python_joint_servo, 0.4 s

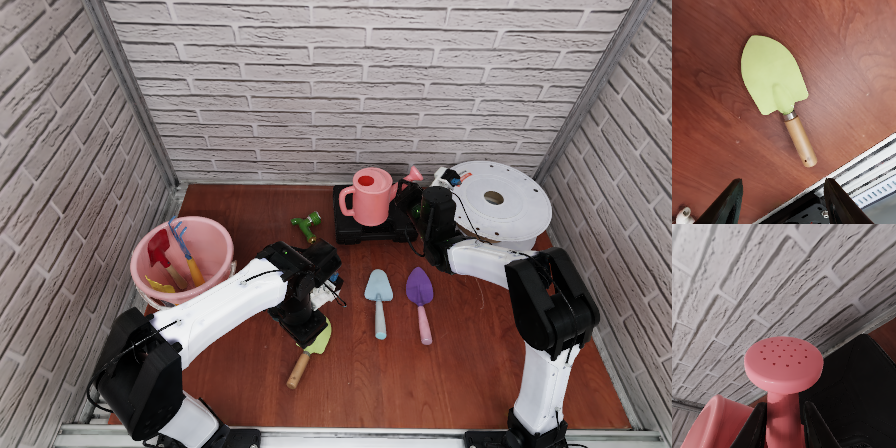R joints 22 112 69 33 9 52, 549 -115 205, 96 21 -18, 0 -66 -75, 24. L joints -40 87 69 -71 1 4, 199 132 132, 0 -2 -100, -70 -71 2, 56. Camera -124 69 885, 63 -1 -78, 0 -100 2
right.servo_j([0.390, 1.962, 1.211, 0.583, 0.160, 0.904])
right.gripper.move(0.024)
left.servo_j([-0.699, 1.510, 1.205, -1.239, 0.017, 0.073])
left.gripper.move(0.056)

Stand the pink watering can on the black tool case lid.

right.servo_j([0.254, 2.223, 1.583, 0.397, -0.076, 0.896])
right.gripper.move(0.000)
left.servo_j([-0.802, 1.404, 1.019, -1.181, 0.001, -0.459])
